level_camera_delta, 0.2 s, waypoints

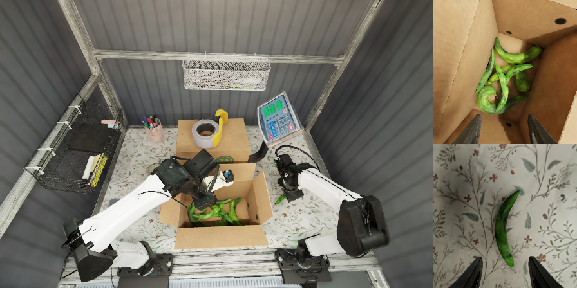R 359 811 389, 30 94 17, 33 6 -94, 53. L -1 645 288, 38 91 15, 36 1 -93, 53. Camera 897, 2 77 63, 100 -3 0

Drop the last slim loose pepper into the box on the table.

R503501501500499498501 L500500500500500500501
